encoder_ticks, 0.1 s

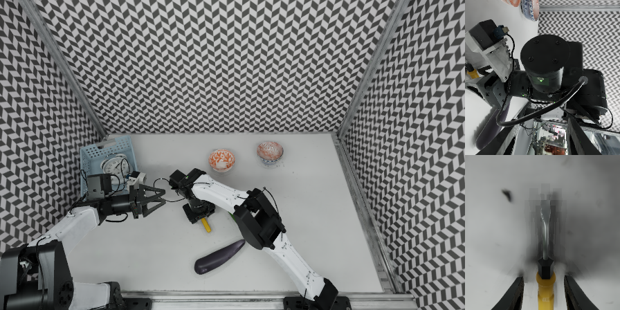R joints 51 142 123 -71 0 21, 300 67 13, -1 -1 -100, 50 -87 1, 44. L joints 8 79 41 -16 77 -37, 287 177 192, 26 -95 -18, 6 -16 98, 49. Camera -110 -52 895, 63 0 -78, -1 -100 -1
2632,3665,3446,1244,2050,2289,44,2143,2947,2516,1868,2928,1627,49

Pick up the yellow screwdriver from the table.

2631,3661,3445,1243,2052,2289,44,2145,2946,2516,1865,2929,1631,48
